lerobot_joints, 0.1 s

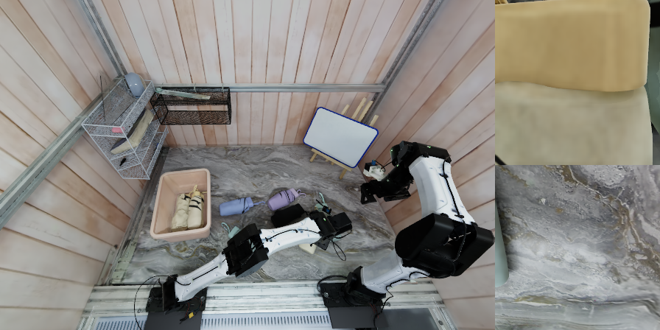R joints -23 97 96 -90 1 -28, 271 -420 193, -1 0 -100, 10 -100 0, 85. L joints -71 149 134 -61 -11 -36, 204 -216 23, 27 -18 -95, -57 -82 0, 64. Camera -49 62 800, 63 -1 -77, -2 -100 0
{"right_j1.pos": -22.7, "right_j2.pos": 96.6, "right_j3.pos": 95.8, "right_j4.pos": -89.5, "right_j5.pos": 0.7, "right_j6.pos": -28.5, "right_grip.pos": 100, "left_j1.pos": -71.4, "left_j2.pos": 148.6, "left_j3.pos": 134.2, "left_j4.pos": -60.6, "left_j5.pos": -11.4, "left_j6.pos": -35.9, "left_grip.pos": 75}

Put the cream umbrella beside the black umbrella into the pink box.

{"right_j1.pos": -22.7, "right_j2.pos": 96.6, "right_j3.pos": 95.8, "right_j4.pos": -89.5, "right_j5.pos": 0.7, "right_j6.pos": -28.5, "right_grip.pos": 100, "left_j1.pos": -71.4, "left_j2.pos": 148.5, "left_j3.pos": 134.0, "left_j4.pos": -60.4, "left_j5.pos": -11.3, "left_j6.pos": -35.9, "left_grip.pos": 25}
